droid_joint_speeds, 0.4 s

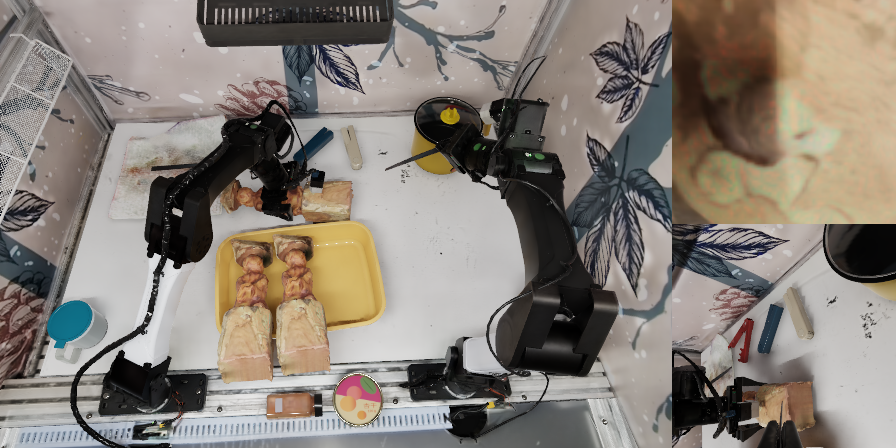R joints -10 81 73 -35 -31 36, 401 -284 261, 71 41 -57, -19 -67 -72, 1. L joints -25 144 128 -68 20 73, 434 36 31, -6 -33 -94, -99 16 1, 89. Camera -129 -45 883, 50 -3 -86, -4 -100 1

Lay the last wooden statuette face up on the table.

[0.00, 0.00, 0.00, 0.00, 0.00, 0.00, 1.00, 0.07, -0.07, 0.23, -0.40, -0.11, 0.11, 0.02]
